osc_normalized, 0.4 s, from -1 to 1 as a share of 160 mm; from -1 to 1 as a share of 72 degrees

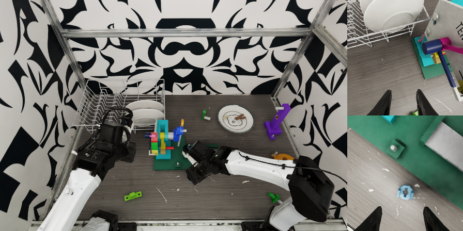R 212 -30 71, 19 26 -95, 59 -80 -10, 58. L 262 233 212, 62 -17 -77, -26 -97 0, 33. Camera -125 73 887, 63 -2 -78, -1 -100 1

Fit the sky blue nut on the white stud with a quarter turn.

[-0.007, 0.031, -0.020, -0.073, 0.046, -0.057, -0.29, 0.000, 0.000, 0.000, 0.000, 0.000, 0.000, 0.27]
